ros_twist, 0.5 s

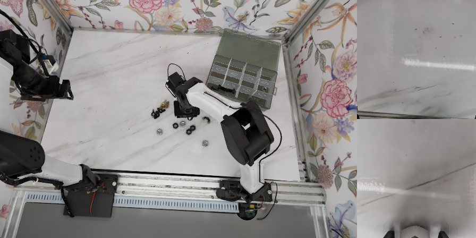R 304 -56 14, -1 0 -100, 12 -99 -1, 39. L 280 403 198, -1 0 -100, 10 -100 0, 95. Camera 30 -35 792, 31 1 -95, 5 -100 0

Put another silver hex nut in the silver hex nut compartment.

right_twist: {linear: {x: 0.003, y: 0.001, z: 0.002}, angular: {x: 0.00, y: 0.00, z: 0.01}}
right_gripper: {position: 0.000}
left_twist: {linear: {x: 0.000, y: 0.000, z: 0.000}, angular: {x: 0.00, y: 0.00, z: 0.00}}
left_gripper: {position: 0.095}
